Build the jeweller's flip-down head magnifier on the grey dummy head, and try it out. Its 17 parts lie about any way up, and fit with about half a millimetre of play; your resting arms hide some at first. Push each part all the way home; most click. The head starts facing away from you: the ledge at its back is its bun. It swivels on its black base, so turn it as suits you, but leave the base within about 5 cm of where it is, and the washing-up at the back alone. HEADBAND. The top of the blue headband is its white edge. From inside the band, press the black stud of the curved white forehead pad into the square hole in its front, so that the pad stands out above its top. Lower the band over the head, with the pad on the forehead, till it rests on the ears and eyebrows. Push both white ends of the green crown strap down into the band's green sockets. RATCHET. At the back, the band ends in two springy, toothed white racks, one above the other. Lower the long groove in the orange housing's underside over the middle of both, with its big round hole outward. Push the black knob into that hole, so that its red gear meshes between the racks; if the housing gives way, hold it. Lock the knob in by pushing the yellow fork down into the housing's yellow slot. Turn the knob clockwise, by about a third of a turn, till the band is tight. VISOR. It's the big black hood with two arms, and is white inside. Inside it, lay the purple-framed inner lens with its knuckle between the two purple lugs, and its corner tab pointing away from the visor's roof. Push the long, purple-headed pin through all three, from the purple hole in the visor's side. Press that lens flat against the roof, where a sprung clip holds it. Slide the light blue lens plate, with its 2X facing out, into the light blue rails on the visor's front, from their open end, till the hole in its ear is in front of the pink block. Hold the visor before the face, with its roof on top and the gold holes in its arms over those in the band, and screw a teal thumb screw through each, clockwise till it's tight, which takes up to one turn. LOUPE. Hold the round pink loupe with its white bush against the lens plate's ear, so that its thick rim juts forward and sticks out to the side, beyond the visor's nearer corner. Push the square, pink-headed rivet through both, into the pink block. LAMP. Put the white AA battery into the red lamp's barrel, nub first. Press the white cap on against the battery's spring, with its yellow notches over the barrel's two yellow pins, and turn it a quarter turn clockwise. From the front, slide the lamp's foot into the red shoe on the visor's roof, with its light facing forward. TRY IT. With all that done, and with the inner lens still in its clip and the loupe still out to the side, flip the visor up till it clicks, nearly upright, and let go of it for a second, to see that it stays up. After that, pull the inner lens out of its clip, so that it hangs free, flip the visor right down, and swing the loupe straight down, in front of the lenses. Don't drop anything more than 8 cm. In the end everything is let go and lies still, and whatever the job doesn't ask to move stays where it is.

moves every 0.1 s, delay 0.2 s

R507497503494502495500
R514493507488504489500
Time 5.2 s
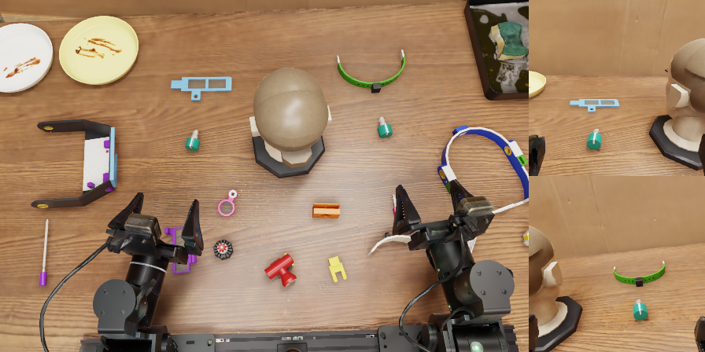C571 R563679308482505598597518517095 L456677301519506598598489482094

R519484511485505485494
R519470514489503482494
R521470517489502482489
R523475519487501482491
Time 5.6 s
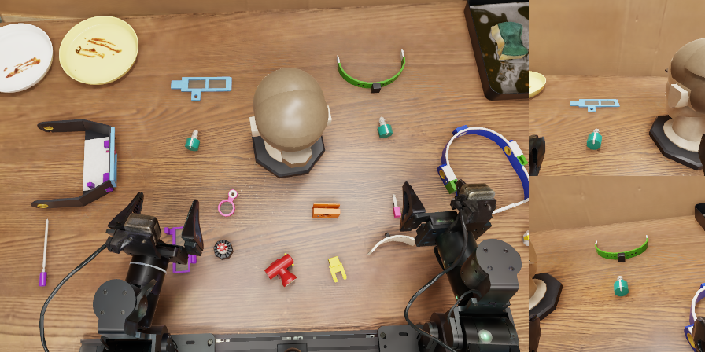C571 R568682310489526596599512508091 L456677301519506598598489482094

R526478523486499483488
R528479526486498483492
R530483528485496484488
R531486529485495485491
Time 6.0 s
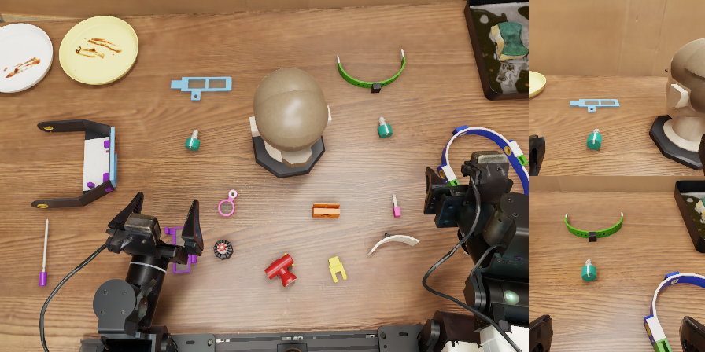C571 R576680316498549587600497504076 L456677301519506598598489482094

R522485522492495489495
R523488522493494491491
R527491523491494492491
R526493523491495493500
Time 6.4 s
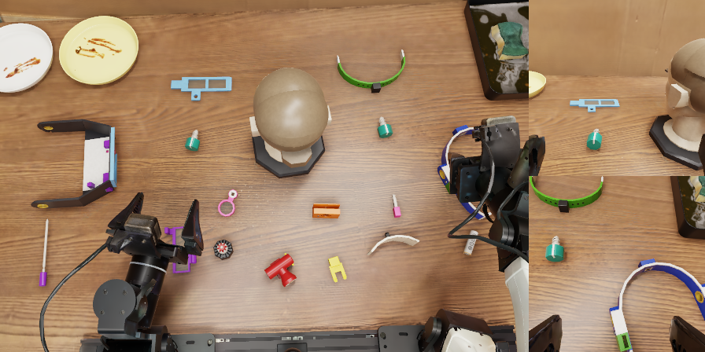C571 R585682323502567574599488508063 L456677301519506598598489482094

R527498522491494493491
R530500522491493494491
R532502524491493495495
R532506522490493496492
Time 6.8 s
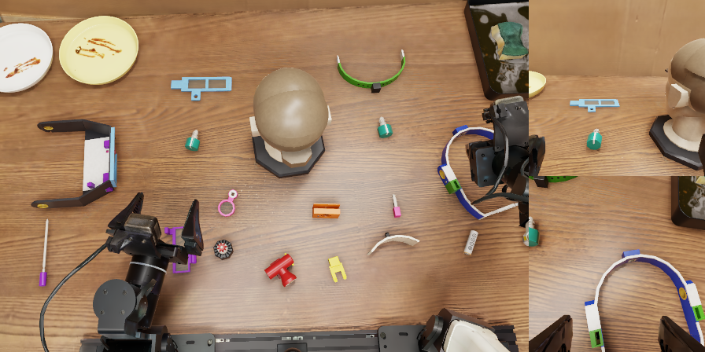C571 R594685328503578562598485514051 L456677301519506598598489482094

R532508521491492497493
R534511520491492497500
R525505516495493498500
R524507514495493499500
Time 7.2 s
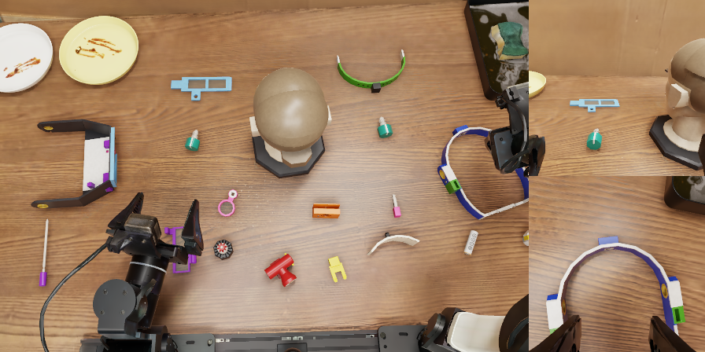C571 R604692333502588548597487520042 L456677301519506598598489482094

R527510513494493500500
R531516514493493501500
R525514512495493501500
R520510510497493500500
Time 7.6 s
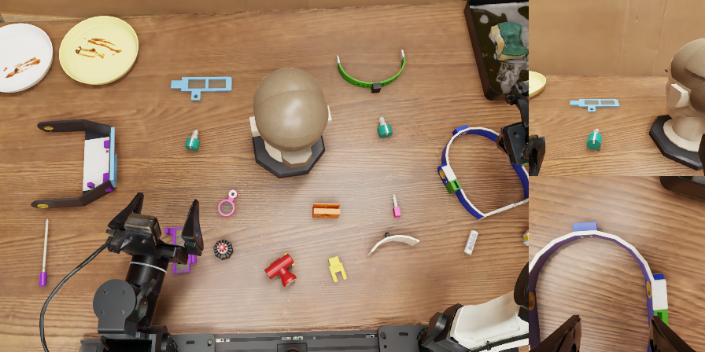C571 R612699335499593538596491526042 L456677301519506598598489482094

R517507509499494501500
R517507509499495501500
R515507507499496501500
R513505507499496501500
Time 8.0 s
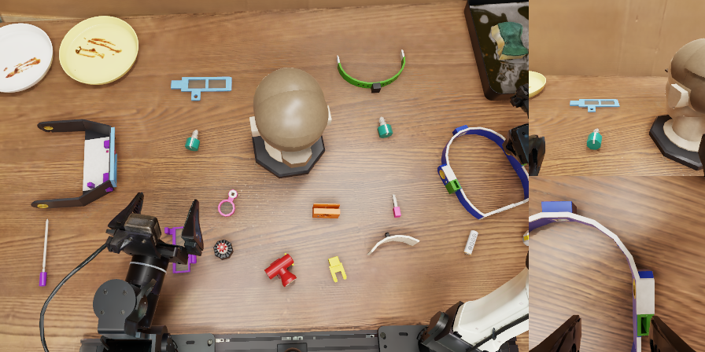C571 R618705336495595530595495531042 L456677301519506598598489482094

R511502508500496501500
R511501508501497501500
R510501507
R510501507501498501500
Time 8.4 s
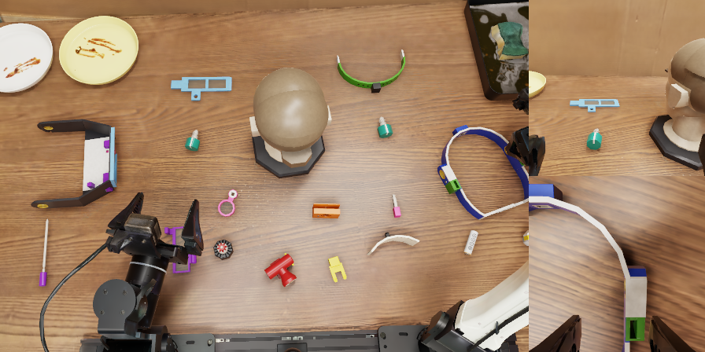C571 R621709336493596526594498534042 L456677301519506598598489482094

R509501507
R508500508501498501500
R506497507
R506496508
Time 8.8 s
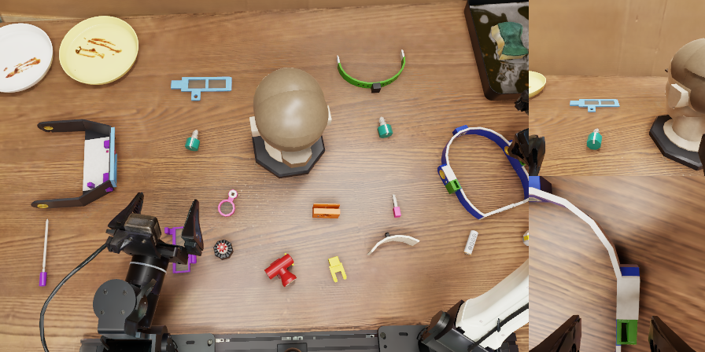C571 R623711336491597523594500535042 L456677301519506598598489482094

R505495507503499500500
R505495507
R504496506
R504496506
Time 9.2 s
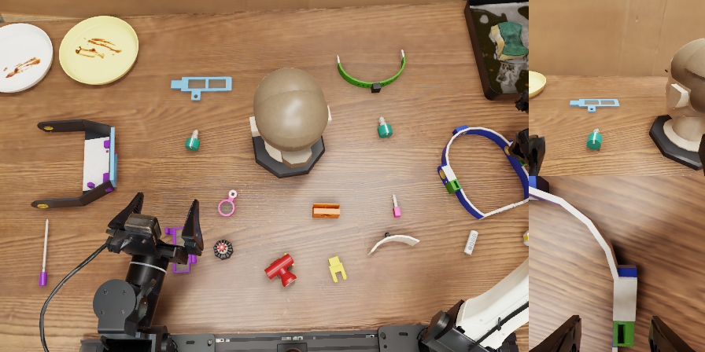C571 R623711336491597523593500536042 L456677301519506598598489482094

R503497505
R502498504
R501499502
hold
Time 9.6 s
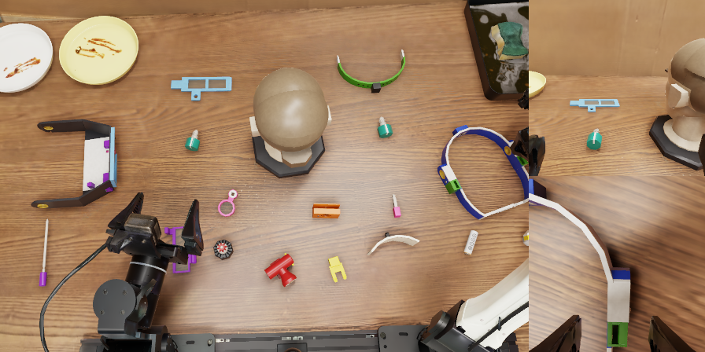C571 R624710337491596525593499536042 L456677301519506598598489482094

hold
hold
R499509502
R499515503500501499500
R498520503
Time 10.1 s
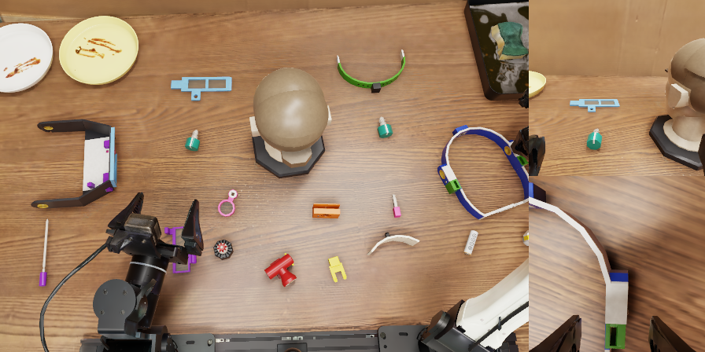C571 R624710338491596525593499537042 L456677301519506598598489482094

R495522498
R493523494497502502500
R493522494497502502500
R493519494497503502500
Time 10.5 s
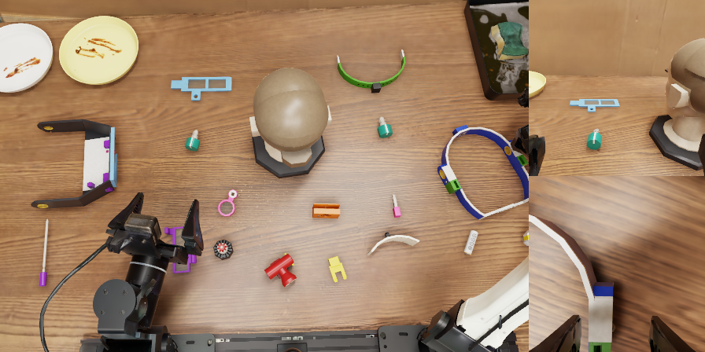C571 R626714341493596528593496537042 L456677301519506598598489482094

R493518495497502502500
R492518495497502502500
R492518495497502501500
R491515494497502502500
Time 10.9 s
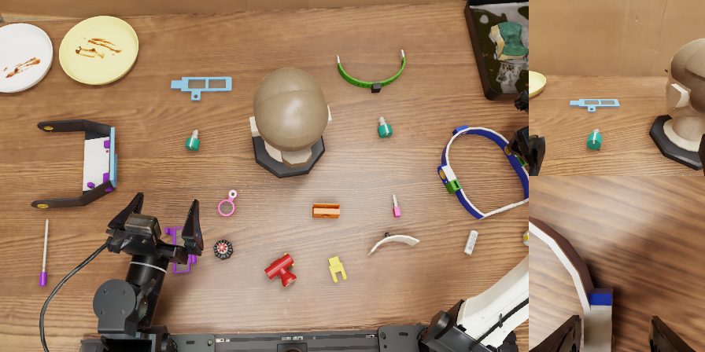C571 R626717341493596528593497536042 L456677301519506598598489482094

R491512494497502502500
R492510494497501501500
R492510494497501501500
R492510494497501501500
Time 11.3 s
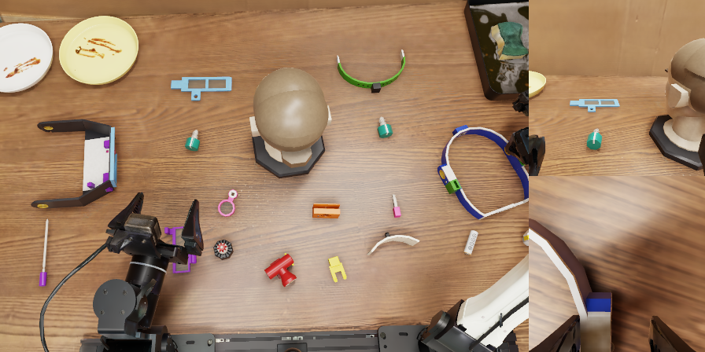C571 R626719341493596529594497535042 L456677301519506598598489482094

R492510494497501501500
R493507496
R496503498
hold
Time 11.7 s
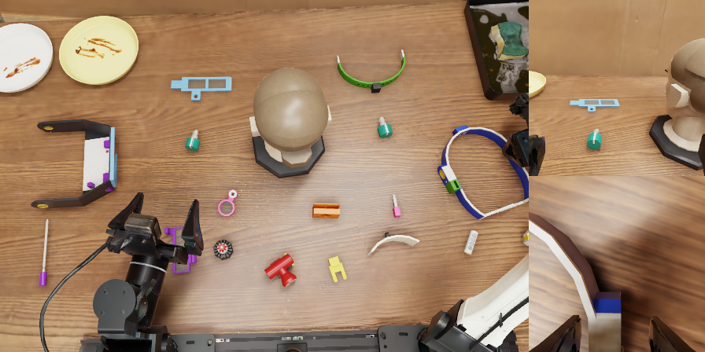C571 R625720340491596527594499534042 L456677301519506598598489482094

hold
hold
hold
hold
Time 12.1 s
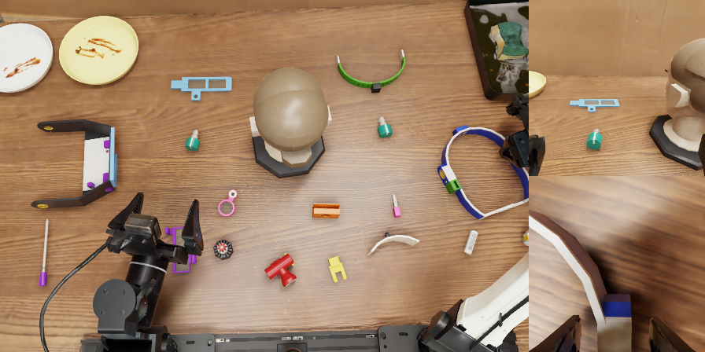C571 R624721339492596526594499534042 L456677301519506598598489482094

hold
R500499501500500500460
R500499501500500500460
R500499501500500500484
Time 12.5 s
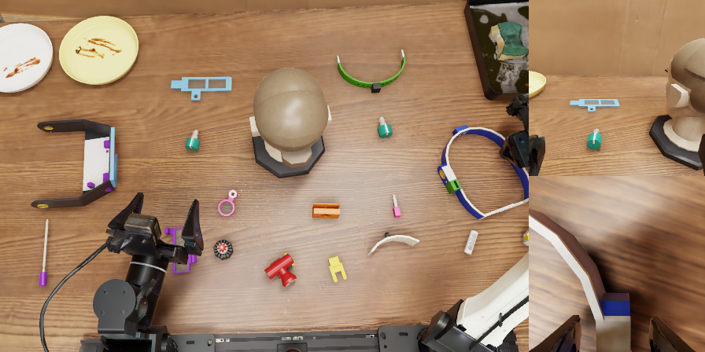C571 R624721339492596526594499534029 L456677301519506598598489482094

R500499501500500500484
R500499501500500500484
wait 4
R493479504501500500490 L510487498496505505500
R487458507502499501490 L521473495493510510500
R472446517507499501490 L528455495493514515500
R464436528514499500490 L530443496497516517500
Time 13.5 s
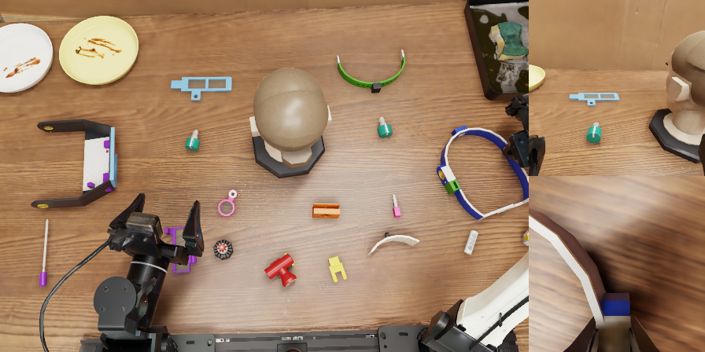C571 R622721338490597522594502534017 L457678301521513597598489480094

R454431529516500502490 L528447498498515518493
R448434524515500505490 L529452500498515518493
R452443517513500506490 L525458502500514516493
R458450513512501506490 L522463503501512514500
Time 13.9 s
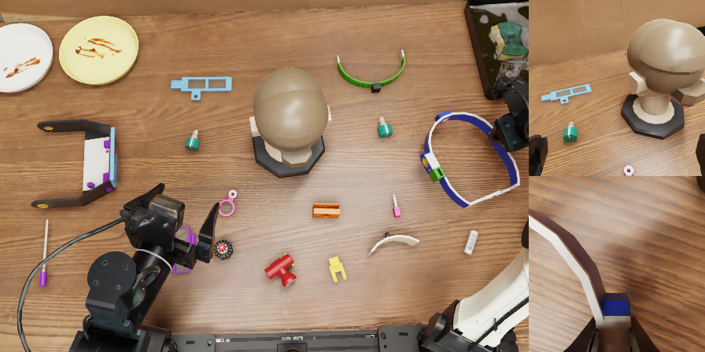C571 R609708343488596526593501537017 L468665299536529589593501462089

R462454509511501507490 L520468502501511513500
R473463505508501506490 L514474502502508509500
R472464502508501506490 L514474503503508508500
R468462502509500506490 L518474502502509509500
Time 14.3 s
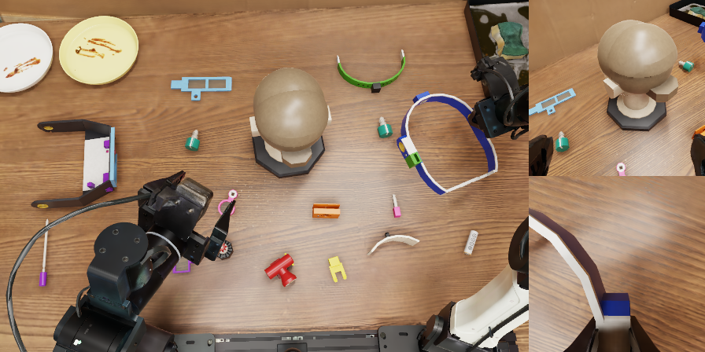C571 R595697346484593533592502538017 L475657299543539581585511449084

R461457501510499507490 L523471502502511510500
R469463499508499506490 L516475503503508508500
R470467496507499507490 L516477503503508508494
R468468494506499508490 L519477502502509509494
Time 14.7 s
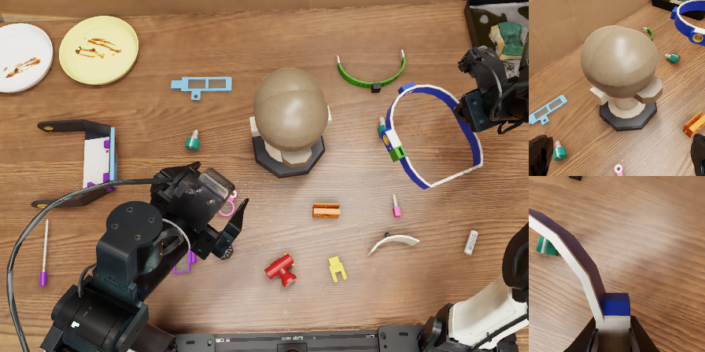C571 R586690347480591536592504539017 L481653300547546575578518440084

R461463493507499509490 L524474502502511509500
R469466493507499507490 L517478503503508506500
R469467491507499508490 L517479502504508507500
R468469488506499509490 L521480500503510508500
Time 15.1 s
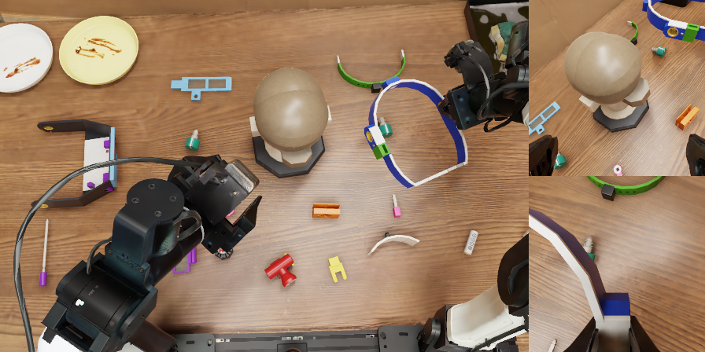C571 R578685346477590538591507541017 L486650300549552569571522433079

R461467485505498510490 L526476501503512509500
R469472487505498508490 L519480502504509506500
R470471485505498509490 L519482502504509506500
R469471482504498509490 L522482499503510507500
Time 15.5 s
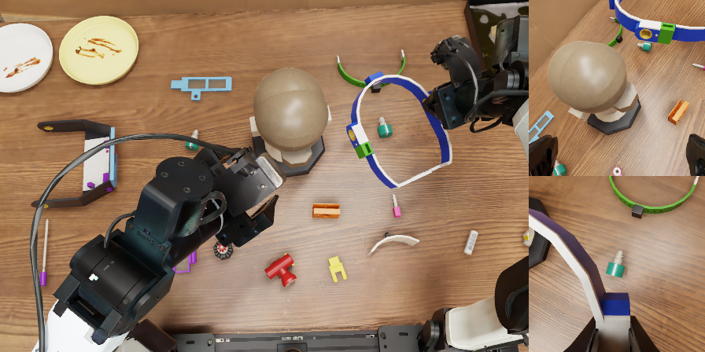C571 R568678344472587541590510543017 L493647300551559562561527425079

R465470480504498510490 L526481500503511508500
R471473483504498509490 L521484501503509506500
R476476483503499509490 L517489504504506504500
R480480484502499508490 L515493506504505502500
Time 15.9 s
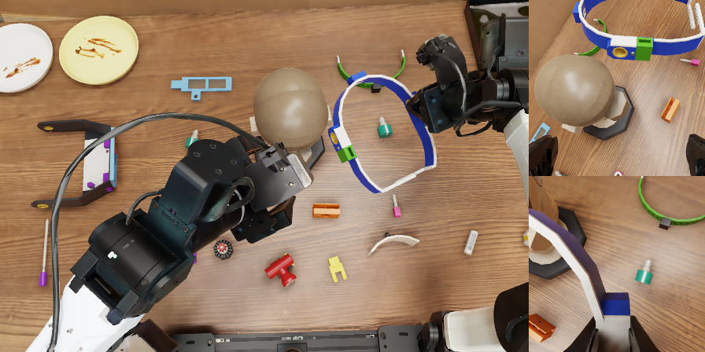C571 R558670340465584542588514545017 L500645300552565555549531418079

R480481484502498508490 L515496506504504501500
R482481485503498507490 L514494506504503500500
R484483486503498507490 L513494505503503500500
R487484487503498506490 L511494505503502500500
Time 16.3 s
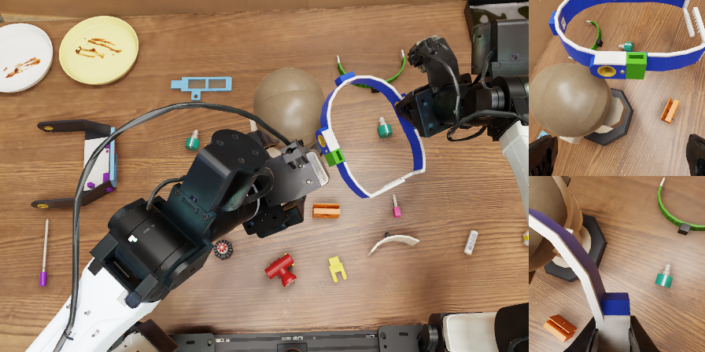C571 R552667337461582542587517546017 L504646302552567553544533416079

R488485488502498506490 L511492505503502500500
R489486488502498505490 L511490505504502499500
R489485489503498505490 L511490505504502499500
R489484489503499505490 L510490505504502499500
